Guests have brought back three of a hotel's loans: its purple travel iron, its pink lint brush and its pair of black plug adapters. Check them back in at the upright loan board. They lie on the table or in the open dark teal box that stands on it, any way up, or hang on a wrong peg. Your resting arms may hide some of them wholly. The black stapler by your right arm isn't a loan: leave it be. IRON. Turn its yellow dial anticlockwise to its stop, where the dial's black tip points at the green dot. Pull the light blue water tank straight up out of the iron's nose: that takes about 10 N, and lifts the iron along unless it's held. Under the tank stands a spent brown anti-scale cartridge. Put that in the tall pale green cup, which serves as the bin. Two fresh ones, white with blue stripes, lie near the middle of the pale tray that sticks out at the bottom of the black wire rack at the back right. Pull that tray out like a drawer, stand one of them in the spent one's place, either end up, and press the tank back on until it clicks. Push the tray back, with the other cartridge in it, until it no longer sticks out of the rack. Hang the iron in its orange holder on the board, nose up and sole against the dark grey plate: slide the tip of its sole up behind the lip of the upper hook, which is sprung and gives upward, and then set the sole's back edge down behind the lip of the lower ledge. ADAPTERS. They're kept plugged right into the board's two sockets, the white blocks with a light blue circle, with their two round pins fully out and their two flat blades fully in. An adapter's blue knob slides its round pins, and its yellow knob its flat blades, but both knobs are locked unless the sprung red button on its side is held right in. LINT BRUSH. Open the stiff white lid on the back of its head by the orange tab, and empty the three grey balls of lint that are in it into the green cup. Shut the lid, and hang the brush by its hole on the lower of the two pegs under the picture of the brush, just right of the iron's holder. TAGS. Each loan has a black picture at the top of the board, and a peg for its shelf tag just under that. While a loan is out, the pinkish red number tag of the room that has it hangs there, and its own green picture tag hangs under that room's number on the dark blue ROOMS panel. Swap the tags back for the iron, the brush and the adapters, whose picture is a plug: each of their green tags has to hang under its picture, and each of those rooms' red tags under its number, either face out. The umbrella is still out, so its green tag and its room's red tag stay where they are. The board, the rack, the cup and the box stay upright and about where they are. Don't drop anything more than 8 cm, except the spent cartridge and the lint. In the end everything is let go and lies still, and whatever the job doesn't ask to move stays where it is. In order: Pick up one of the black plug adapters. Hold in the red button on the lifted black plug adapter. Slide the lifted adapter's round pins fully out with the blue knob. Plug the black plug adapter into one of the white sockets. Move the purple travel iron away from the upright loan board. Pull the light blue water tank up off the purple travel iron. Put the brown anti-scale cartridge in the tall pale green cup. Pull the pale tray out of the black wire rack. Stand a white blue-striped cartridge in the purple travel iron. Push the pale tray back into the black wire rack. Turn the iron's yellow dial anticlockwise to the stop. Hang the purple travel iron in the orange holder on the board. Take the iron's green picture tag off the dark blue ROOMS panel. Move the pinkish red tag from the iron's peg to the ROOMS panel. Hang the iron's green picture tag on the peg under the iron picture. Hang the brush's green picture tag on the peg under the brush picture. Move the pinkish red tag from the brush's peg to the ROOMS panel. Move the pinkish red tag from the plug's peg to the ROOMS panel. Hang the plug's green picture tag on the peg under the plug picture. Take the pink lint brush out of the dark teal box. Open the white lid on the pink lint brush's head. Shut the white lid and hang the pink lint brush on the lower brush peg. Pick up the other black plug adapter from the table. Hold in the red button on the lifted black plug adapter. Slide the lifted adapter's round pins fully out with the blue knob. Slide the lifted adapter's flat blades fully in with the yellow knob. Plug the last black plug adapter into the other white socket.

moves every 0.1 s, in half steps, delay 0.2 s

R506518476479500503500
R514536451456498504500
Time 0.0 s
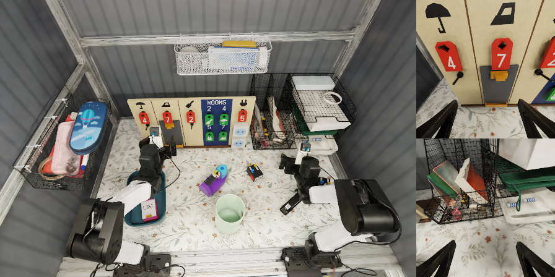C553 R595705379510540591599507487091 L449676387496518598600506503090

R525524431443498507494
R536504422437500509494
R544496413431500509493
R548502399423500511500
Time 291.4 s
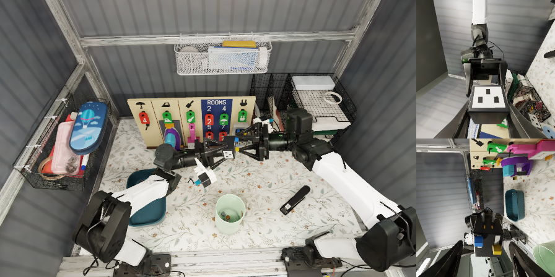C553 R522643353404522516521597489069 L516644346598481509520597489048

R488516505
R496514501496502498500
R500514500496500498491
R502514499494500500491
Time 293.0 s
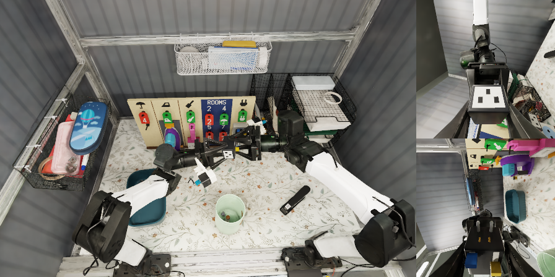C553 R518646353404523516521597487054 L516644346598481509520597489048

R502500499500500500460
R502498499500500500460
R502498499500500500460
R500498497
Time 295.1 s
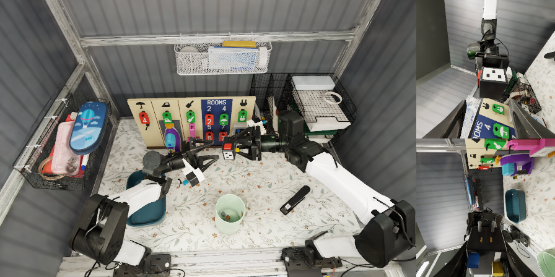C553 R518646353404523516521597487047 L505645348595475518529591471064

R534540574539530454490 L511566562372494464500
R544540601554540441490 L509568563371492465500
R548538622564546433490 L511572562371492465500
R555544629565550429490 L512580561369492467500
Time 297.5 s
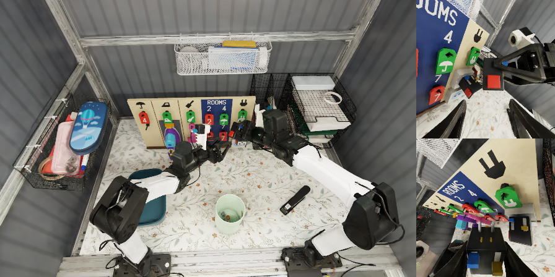C553 R530660384448547572577562515047 L517667374581501559552452430064

hold
hold
hold
L503500503495498504500
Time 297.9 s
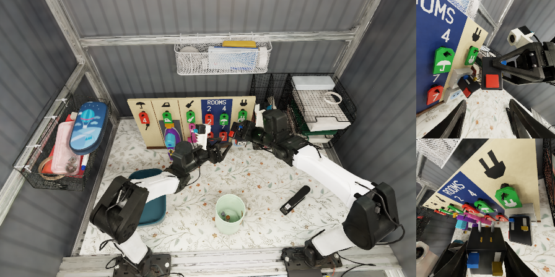C553 R530660384448547572577562515047 L517667373581501558552452429064

L505500503491496508500
L520494512494496508500
L531488518497496505500
L535488526
L536502533
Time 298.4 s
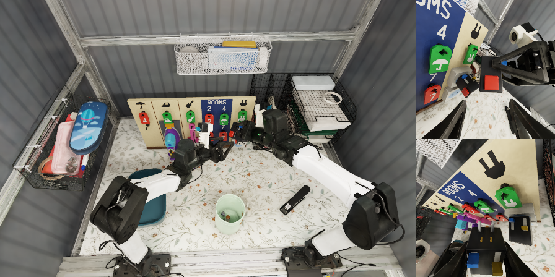C553 R530660384448547572577562515047 L520665374582504557552451430064

L526514528498496504500
L518514521
L506506510
L501500507
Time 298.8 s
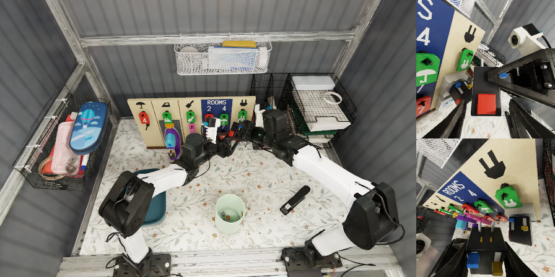C553 R530660384448547572577562515047 L526665378582505557552451430064

L498498504503496500486
L497498505503496500486
L497498505503496500492
L498498504
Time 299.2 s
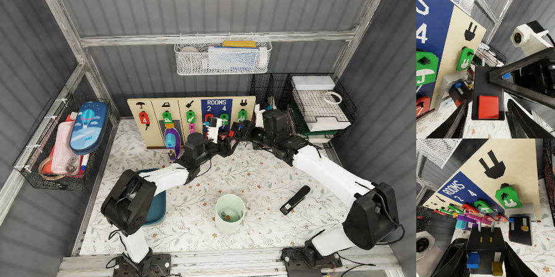C553 R530660384448547572577562515047 L527665378582505557552451430051

L498498504
hold
L498498501502498499492
L500498500502500499492
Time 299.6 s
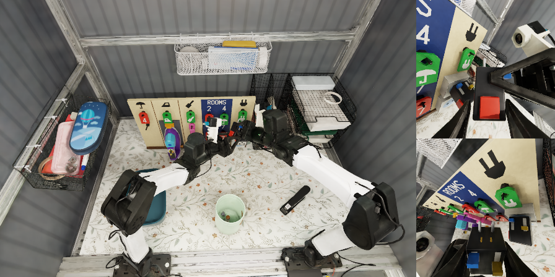C553 R530660384448547572577562515047 L526665379581505558553452430051

hold
hold
hold
hold
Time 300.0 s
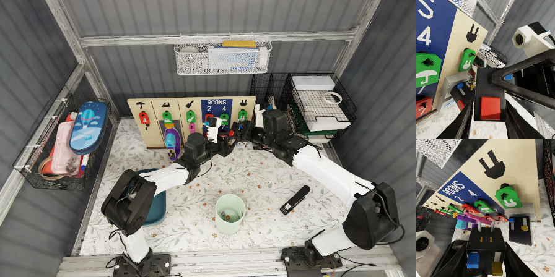C553 R530660384448547572577562515047 L526665379581505559553452430044

L500500500500500500460
L500502500498500501460
L500504500498498501463
L500502500498500501463
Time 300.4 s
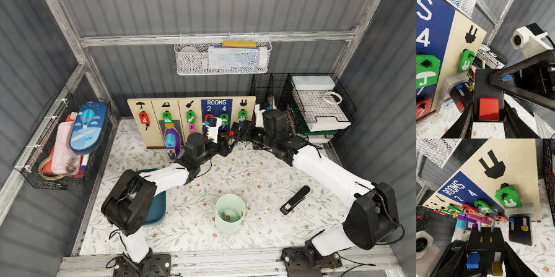C553 R530661384448547572577562515047 L526665379581504558553452430038

L498502501498500501463
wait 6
R500500500500502500518
R500500500500502500518
R500500500499502498516
R502502499 L500492500
